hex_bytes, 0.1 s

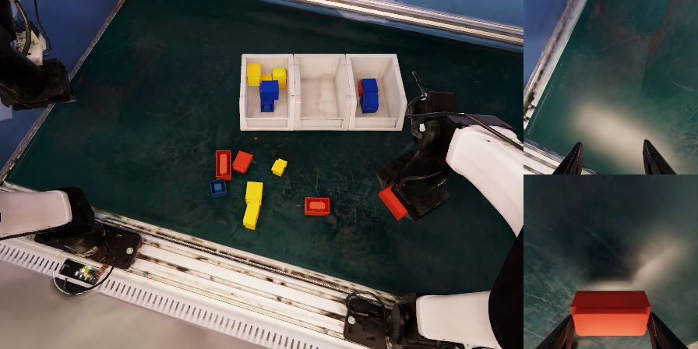R 261 638 260, 1 100 3, 51 2 -86, 63. L -400 548 433, -7 94 33, 97 -1 23, 53. Camera 699, -1 90 44, 100 1 0

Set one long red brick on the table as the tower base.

7B679E8008087E87116F1800800800800800800772
